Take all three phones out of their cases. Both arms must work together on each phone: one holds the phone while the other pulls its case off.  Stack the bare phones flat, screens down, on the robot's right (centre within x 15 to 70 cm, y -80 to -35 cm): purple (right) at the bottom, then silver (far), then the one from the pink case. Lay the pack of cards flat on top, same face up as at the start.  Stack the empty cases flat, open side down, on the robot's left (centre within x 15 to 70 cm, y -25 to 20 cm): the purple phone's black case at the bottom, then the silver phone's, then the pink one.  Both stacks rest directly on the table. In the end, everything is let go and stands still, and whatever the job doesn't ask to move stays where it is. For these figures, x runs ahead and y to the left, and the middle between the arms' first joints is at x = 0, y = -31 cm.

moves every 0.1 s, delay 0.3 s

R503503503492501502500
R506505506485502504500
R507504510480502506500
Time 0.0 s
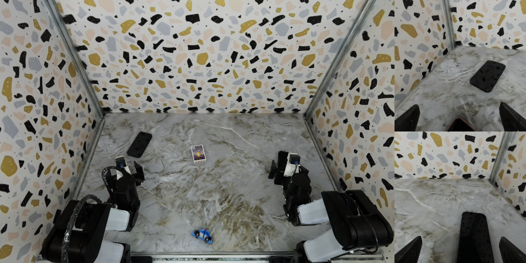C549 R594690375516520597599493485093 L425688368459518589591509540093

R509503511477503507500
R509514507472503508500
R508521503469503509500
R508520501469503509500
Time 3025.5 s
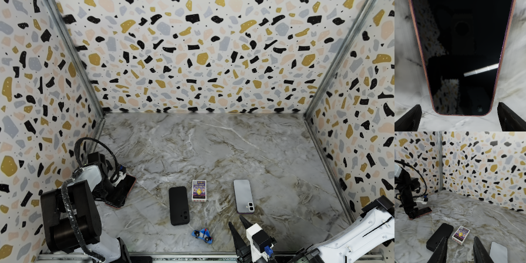C549 R525646299451499587587492549031 L415715342497600505595504468088

R502499501 L501505497
R502499501 L502505497
R502499501 L502505496
R502499501 L502504497
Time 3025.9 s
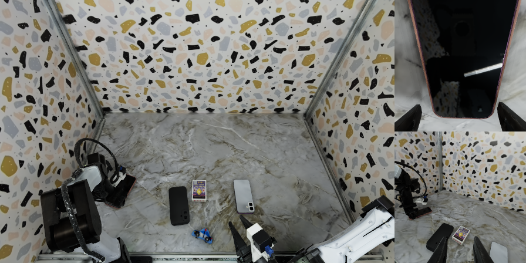C549 R525646300451499587587492549031 L415716342497600506595505468088

R502499501 L501502498
R502499501
R502499501
R502499501
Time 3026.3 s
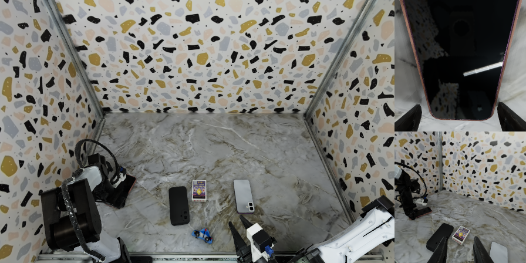C549 R525646300451499587587492549031 L415717341498600504595504468088

R502499502
R502499501
R502499501 L500500500499500499490
R502499501 L500500500499500498490
R503499502 L500500500499500498494
R503498502 L499498502
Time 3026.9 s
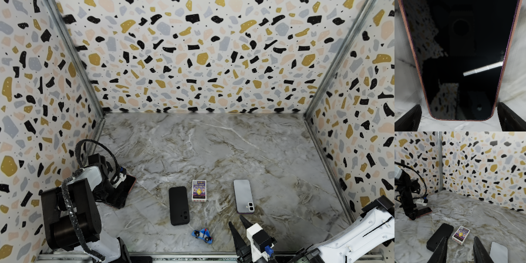C549 R525646299451499587587493549031 L415717341498600504594503467086

R503498501 L499497502
R503498501 L499497502
R503498501 L499497502
R503498502 L499498502
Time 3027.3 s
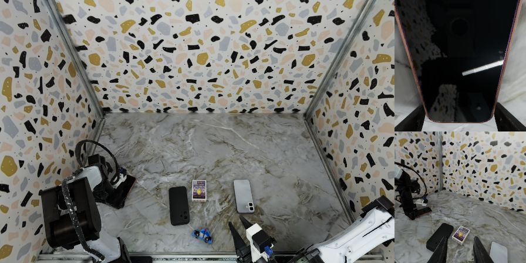C549 R525646299451499587587492549031 L416718341499600503594502467079

R503498502
R503498502
R502498501
R502498501
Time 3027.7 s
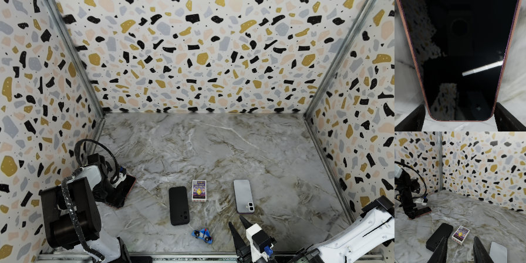C549 R525646299451499587587492549031 L415717342499600503594502467079

R502498501
R502498502
R502498501
R502498501 L500500500500500501486
R502498501 L500500500500500501486
R502498502 L499500501501500501492
R502498501 L499500501500500501492
R502498501 L499500501500500501492
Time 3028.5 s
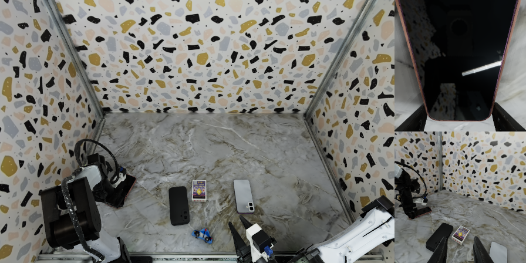C549 R525646299451499587587492549031 L416717341500600503594501467074

R502498501
R503498501
R503498501
R503499501
R503499502
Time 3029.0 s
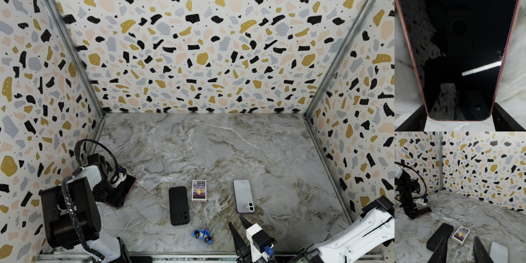C549 R525646299451499587587492549031 L416717341500600503594501467074

R503499502
R503498502
R503498501
R503498501
R503498502
R503498502
R503498502
R502498501
R502498501 L500491500
R502498501 L500483500
R502498501 L500475500
R502498501 L502471500
R502498501 L503468499
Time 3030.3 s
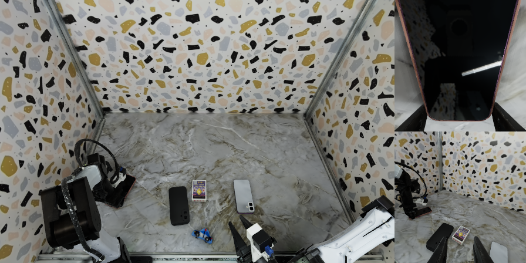C549 R525646300451499587587492549031 L415716341499600502595502467074

R502498501 L504467498
R502499501 L504475497
R502498501 L505484497
R502498501 L505491497
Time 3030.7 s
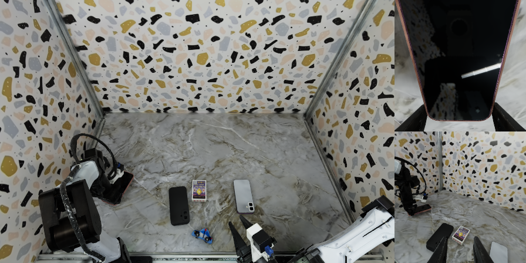C549 R525646300451499587587492549031 L414710342498600502595503468074

R502498501 L504493498
R502498501 L504493500503500499490
R502498501 L503493501503500499490
R502498501 L503494501503500499490
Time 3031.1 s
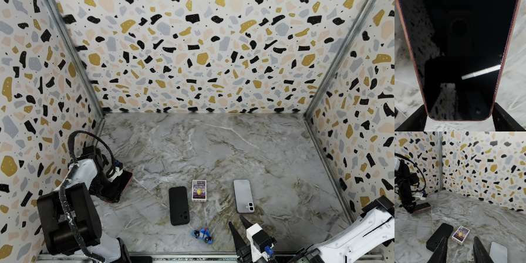C549 R525646300451499587587492549031 L414706341498600501595502468074

R502498501 L503496501
R502497501 L503498501
R502497501 L503500501
R502497501 L502500501
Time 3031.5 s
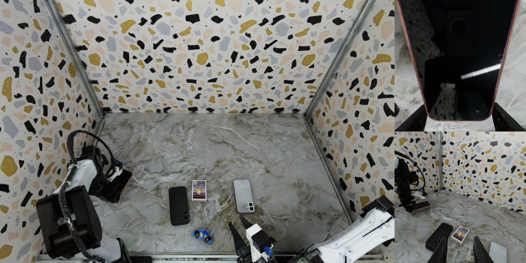C549 R525646300451499587587491549031 L414705341498600502595503468074

R502497502
R502497502
R502497501
R502497501
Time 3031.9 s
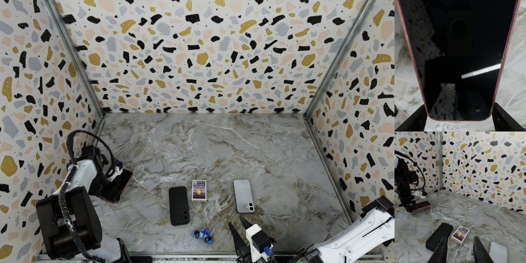C549 R525646299451499587587491549031 L415705341499600503595502468074

R502497501 L510494500507506501490
R502497502 L520489500513511502490
R502497501 L529486498517515502490
R502497501 L531487498518517501490
R502497501 L530490500518517501490
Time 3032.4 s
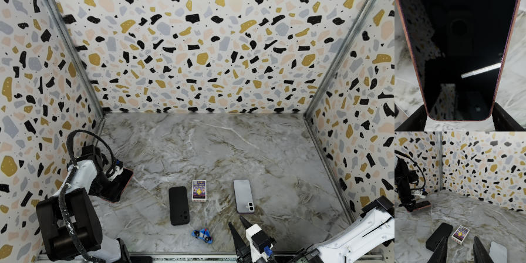C549 R525646299451499587587491549031 L416703341498600506594504466074

R503497501 L529490502519518502490
R503497501 L530489504520518502490
R503498501 L529488506520518503490
R503498502 L529487507521517503490
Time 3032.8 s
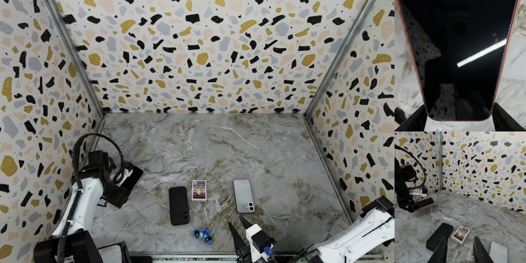C549 R525646299451499587587492549031 L427697339499597526587514453074

R503498502 L529486508521517502490
R503498502 L529485509522517502490
R503498501 L529484511523516502490
R503498501 L529483512523516503490
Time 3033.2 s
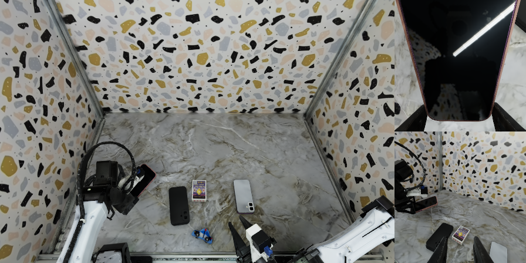C549 R525646299451499587587492549031 L437692337504590544576526441074

R503498502 L529481513524515503490
R503498502 L527479514525514503490
R503498502 L526477516526513503490
R502498501 L526475516526512502490
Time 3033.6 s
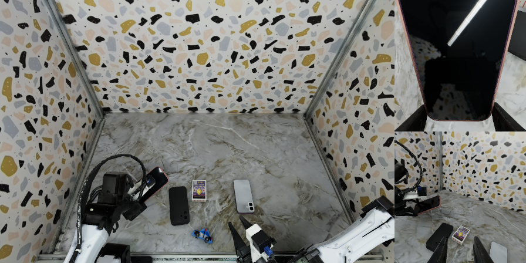C549 R525646299451499587587492549031 L448688335514580559563539433074

R502499501 L527473517527512502490
R502499501 L528471517528512502490
R502499501 L529468518529512501490
R502499501 L529466518530512500490
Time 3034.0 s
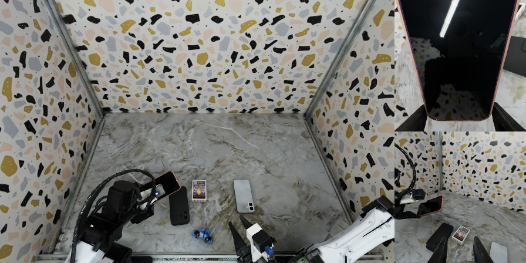C549 R525646300451499587587492549031 L458683334525567569549553431074

R502499501 L530463517531511499490
R502499501 L531461516531512498490
R502498501 L533459515532512497490
R502498501 L532457515532512496490
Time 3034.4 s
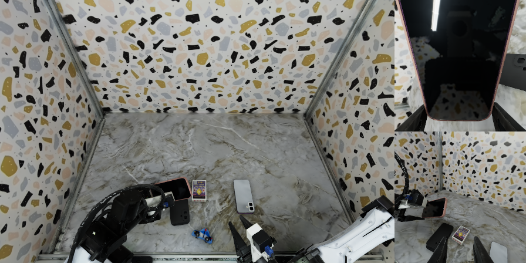C549 R525646300451499587587492549031 L467680333538555575534567434074

R502499501 L533455513532512495490
R502499501 L534453512532513495490
R502499502 L536453510532513494490
R502499502 L536454509532514494490
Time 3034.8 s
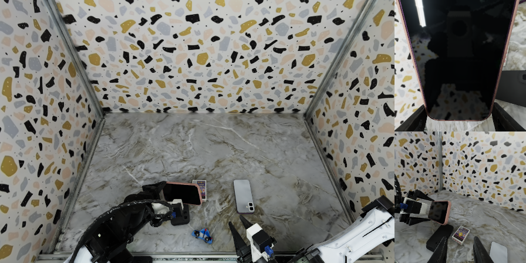C549 R525646300451499587587492549031 L477675333550540576521580444074

R502499501 L537452506531515493490
R502499501 L536449504532516492490
R502499501 L537447502532517491490
R502499501 L526453501527513491490
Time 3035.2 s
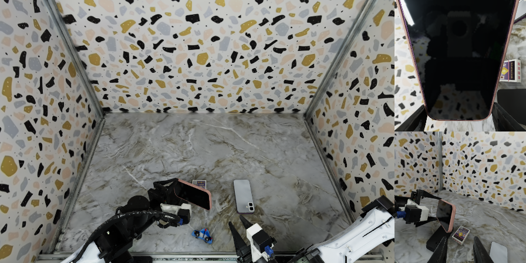C549 R525646300451499587587492549031 L487671334562527574510591459074

R502498501 L523455499525512491490
R502498501 L521457498524511491490
R503498501 L521457499524511490490
R503498501 L515461500520507490490
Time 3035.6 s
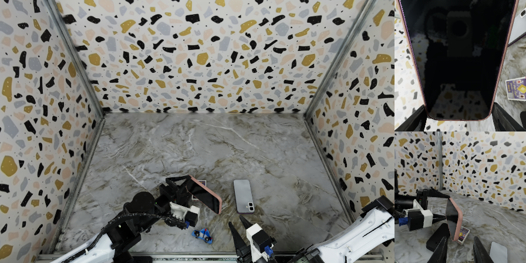C549 R525646299451499587587492549031 L496666335573516566503596474074

R503498502 L512463500518506490490
R503498502 L509463499517505490490
R503498502 L509462500517505490490
R503498501 L509464500516504491490
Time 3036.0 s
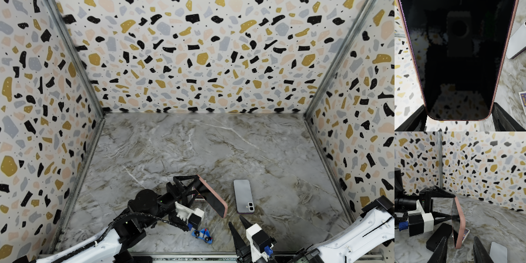C549 R525646299451499587587492549031 L502663334580509559500599484074

R503498501 L509464501515504491490
R503498502 L508462501515504490490
R503498502 L508461502515504490490
R503498502 L506460502515502489490
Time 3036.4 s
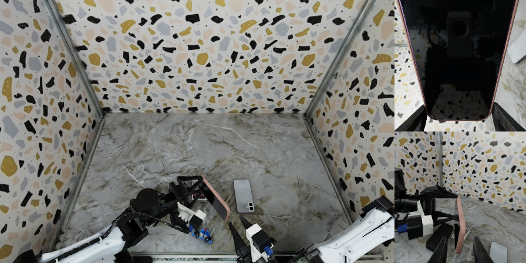C549 R525646299451499587587492549031 L505662333584506554499600491074

R503498501 L503460503513501489490
R503498501 L501460504512499489490
R503498502 L500462504511499489490
R503498502 L500463505511498489490
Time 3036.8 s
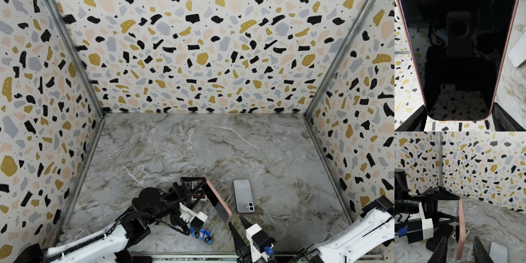C549 R525646299451499587587492549031 L508662332587504550498600495074

R502499501 L500464504510498489490
R502499501 L499467504509498490490
R502499501 L498472503508498491490
R502499501 L498479502506499493490
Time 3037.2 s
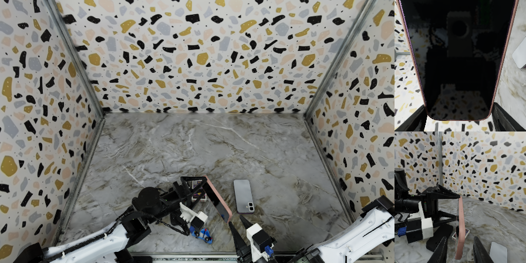C549 R525646300451499587587492549031 L508660332587502549500600497074

R502499501 L498486502504499495490
R502499501 L498491502503499497490
R502499501 L499495501
R502499501 L500498500
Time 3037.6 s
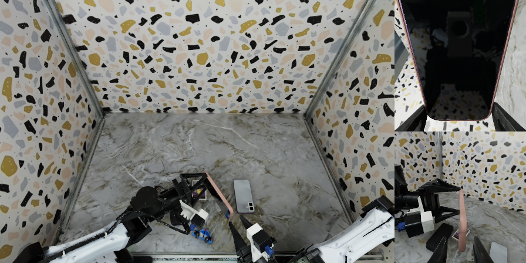C549 R525646300451499587587492549031 L508654333587494549506600503074

R502499501
R502499501
R502499501
R502499501
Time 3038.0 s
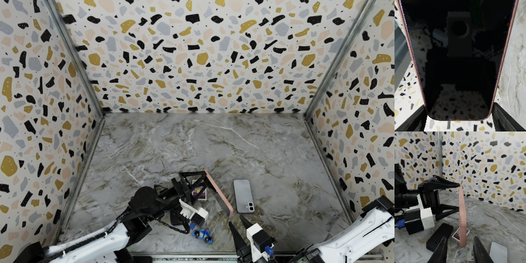C549 R525646300451499587587492549031 L508652333587490549508600505074

R502499501
R502498502
R503498502
R503498501
R502498501
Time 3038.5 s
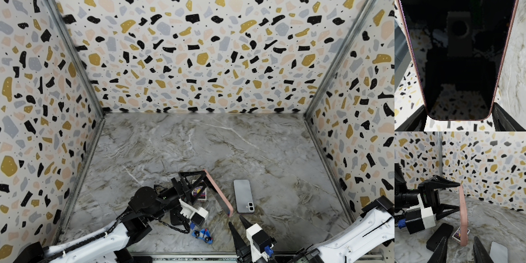C549 R525646299451499587587492549031 L508651333586490550508600505074

R503498502 L504503495499503501490
R503498502 L507505490500505501490
R502498501 L510505484500505501490
R502498501 L511504481500504500490
R502498501 L509503481
R502498501 L505503486
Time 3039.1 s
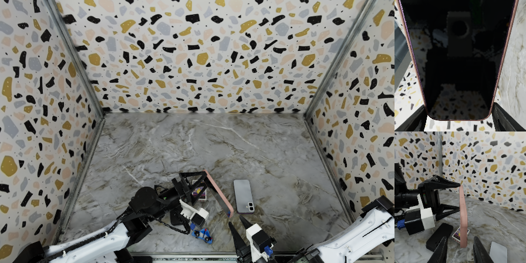C549 R525646299451499587587492549031 L509652332587490548508600505074

R502498501 L502503490
R502498501 L499504495
R503498501 L499505495
R503498501 L499505494
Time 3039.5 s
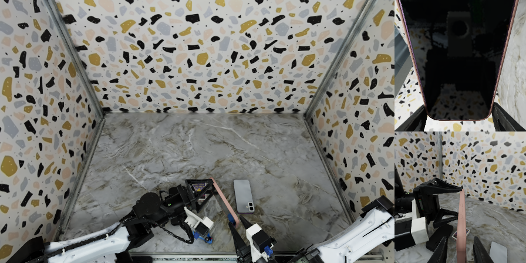C549 R525646299451499587587492549031 L513652326589490544508600505074

R503498502 L501505491
R503498502 L501505491
R503498502 L499505493
R502498501 L498505496
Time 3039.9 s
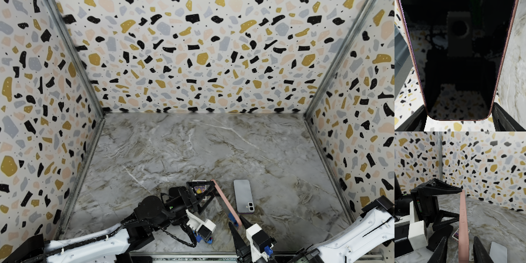C549 R525646299451499587587492549031 L514652324589490545508599505074

R503498501 L496505498
R502498501 L497506499
R503498502 L497506498
R503498502 L497506498
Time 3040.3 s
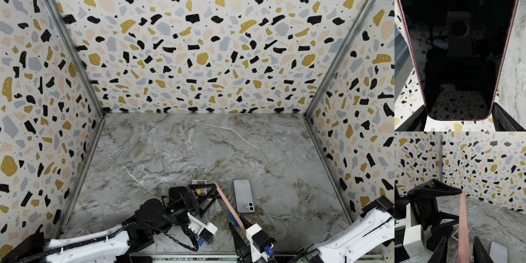C549 R525646299451499587587492549031 L515651323588490546509599506074

R503499501 L497506498
R502499501 L498507498
R503498502 L499507499
R503498502 L500505499
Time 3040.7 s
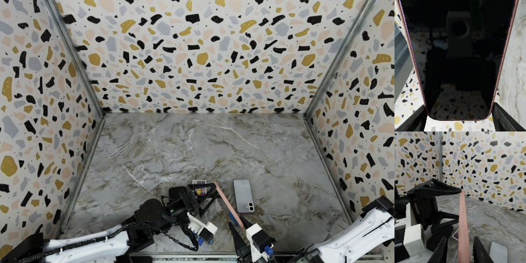C549 R525646299451499587587492549031 L515651323588489546509599506074

R502499501 L501502499
R502498501
R502498501
R503498502
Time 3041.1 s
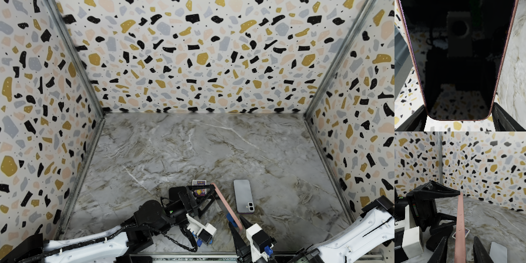C549 R525646299451499587587492549031 L514653322588490546508600505074

R502498501
R502498501501502500470
R502498501501502500470
R502499501501502500488
R503498501501502501493
R503498501501502501493
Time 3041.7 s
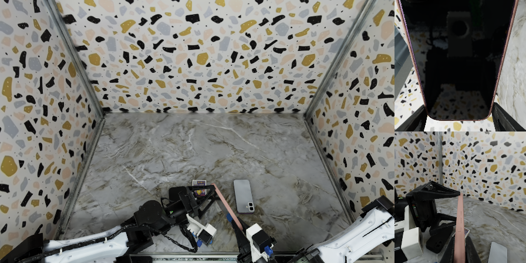C549 R525646299451499587587492549010 L514653322588490546508600505074

R503498502501502501493
R503498502
R503498502
R502498501
R502498501
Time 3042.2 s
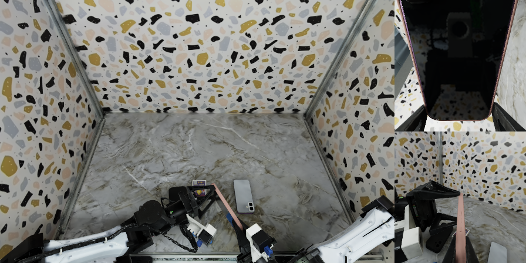C549 R525646299451499587587491549009 L514653322588490546508600505074

R502498502
R502498502
R502498501
R502498501
R502498501
R503499501
R503499501
R503499502
R503499502
R503500502 L506499504499502501490
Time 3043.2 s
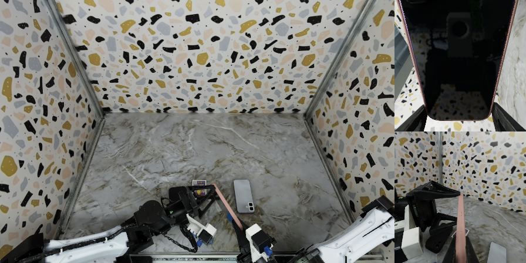C549 R525646299451499587587491549009 L514652322588490546509599506074

R503500501 L513497509500505501490
R503500501 L519495513500506500490
L522491514500507499490
R497501498 L522493513500507499490
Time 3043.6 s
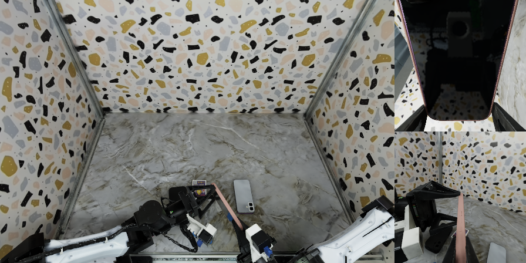C549 R525646300452499588587490548009 L515652322588489545509599506074

R494501494498497501493 L524493513500507499490
R492502491497496502493 L526494512500508499490
R490502489497494503493 L527492512500508499490
R488502486496493504492 L521493509500506500490
